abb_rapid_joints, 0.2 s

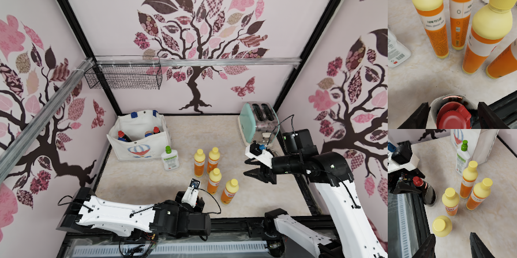R joints 14 57 82 -83 -39 -45, 149 -158 323, 25 72 -65, 94 -34 -1, 44. L joints -94 71 56 -56 -44 -62, 94 44 177, 68 -30 -67, -42 -91 -2, 57. Camera -107 49 856, 64 -2 -76, -3 -100 0
T_ROB_R: MoveAbsJ [13.6,56.5,81.6,-82.9,-39.3,-44.6], vmax, fine, tool0;
T_ROB_R: g_MoveTo 44.4;
T_ROB_L: MoveAbsJ [-94.1,70.6,56.1,-55.7,-44.3,-61.9], vmax, fine, tool0;
T_ROB_L: g_MoveTo 57.5;

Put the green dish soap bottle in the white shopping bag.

T_ROB_R: g_MoveTo 44.8;
T_ROB_L: MoveAbsJ [-93.5,69.9,56.1,-54.8,-42.8,-60.8], vmax, fine, tool0;
T_ROB_L: g_MoveTo 58.3;
